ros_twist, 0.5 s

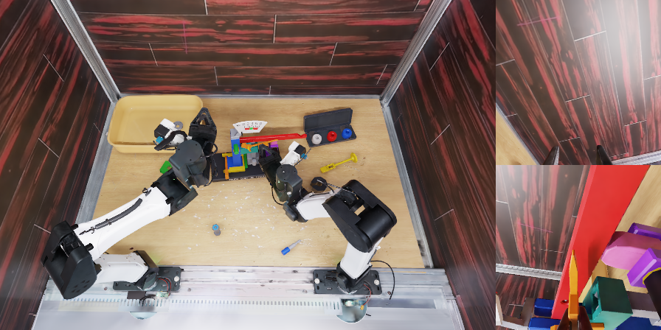R 386 -46 164, 92 38 -6, 2 -22 -98, 6. L 364 117 357, 100 0 4, -4 -27 96, 28. Camera -137 -15 981, 49 2 -87, 2 -100 -1

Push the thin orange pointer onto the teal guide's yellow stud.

right_twist: {linear: {x: -0.001, y: 0.006, z: 0.020}, angular: {x: -0.49, y: -0.07, z: -0.04}}
right_gripper: {position: 0.001}
left_twist: {linear: {x: 0.000, y: 0.000, z: 0.000}, angular: {x: 0.00, y: 0.00, z: 0.00}}
left_gripper: {position: 0.029}
